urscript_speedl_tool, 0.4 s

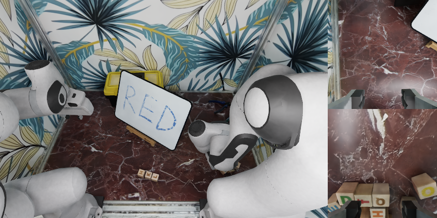R 244 811 366, 39 92 8, -21 0 98, 46. L -389 620 440, 0 100 0, 100 0 -2, 44. Camera 882, 1 79 62, 100 -2 0

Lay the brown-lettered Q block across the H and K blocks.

speedl(in_tool([0.039, 0.002, 0.083, 0.00, 0.00, -0.01]), a=5) # right
rq_move(100) # right
speedl(in_tool([0.000, 0.000, 0.000, 0.00, 0.00, 0.00]), a=5) # left
rq_move(113) # left
